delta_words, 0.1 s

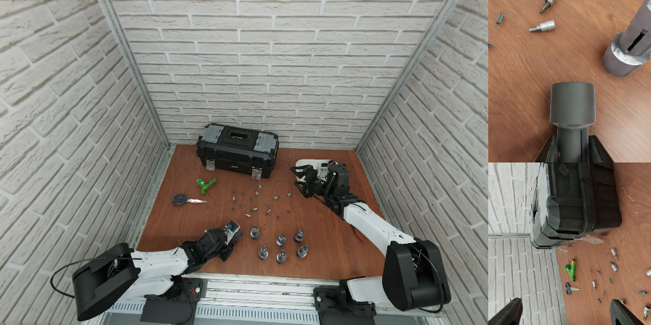R 209 662 478, -61 38 70, 33 92 -22, 80. L -59 849 281, 49 71 50, 72 0 -70, 24. Camera 870, -1 77 64, 100 1 0

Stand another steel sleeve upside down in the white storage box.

R left 9 near 5 tipnear 1 cw 1 tipleft 3 open 1 L close 24
